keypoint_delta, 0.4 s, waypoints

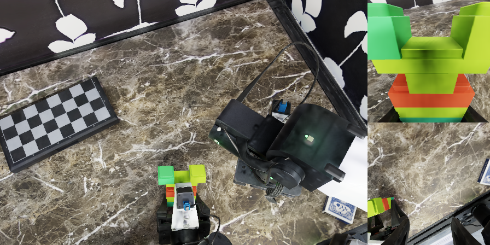R 144 562 137, 8 99 15, 97 -4 -26, 53. L -4 703 114, -9 48 87, 100 6 7, 63. Camera 763, 0 92 39, 100 0 0

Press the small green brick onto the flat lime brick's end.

R506495494491499502500501500 L497467517462555452544562458
